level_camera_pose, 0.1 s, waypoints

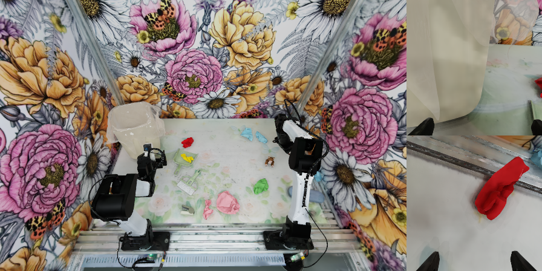R 488 832 589, 44 90 -3, 27 -17 -95, 69. L -266 767 522, -6 27 96, 100 -2 7, 94. Camera 880, 0 77 64, 100 1 0
R622708397544590497527483405069 L434692380494527596600498507094

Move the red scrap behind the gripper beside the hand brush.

R628702396556583499505495400066
